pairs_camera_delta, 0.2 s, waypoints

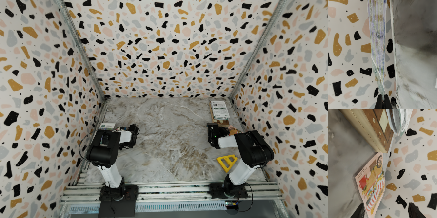R 434 163 958, 73 -15 67, 33 -78 -54, 50. L -362 220 882, -92 12 36, 35 66 67, 1. Camera 902, 2 -64 -76

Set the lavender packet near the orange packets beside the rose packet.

R: position x=+4 y=+14 z=+23 rotation rx=-0.5 ry=+0.4 rz=+0.3 grip=-1 | L: position x=+1 y=-2 z=+1 rotation rx=+0.5 ry=+0.4 rz=-0.1 grip=-1
